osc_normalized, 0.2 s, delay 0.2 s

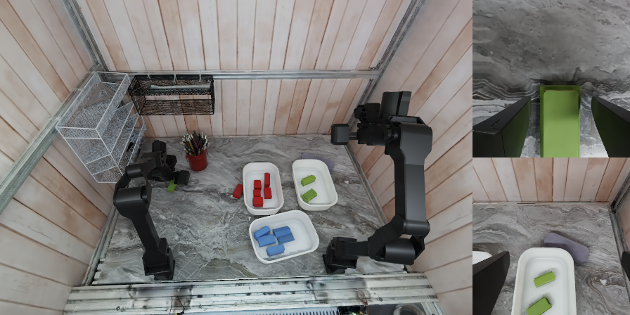R 302 -333 378, 74 0 -67, 0 -100 0, 86. L 376 330 23, 27 -7 -96, -21 -98 1, 46. Camera -199 56 875, 64 -2 -77, -3 -100 0

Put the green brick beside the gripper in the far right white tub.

[0.000, 0.000, 0.000, 0.000, 0.000, 0.000, -1.00, 0.000, 0.003, 0.001, 0.001, 0.000, 0.003, 0.99]
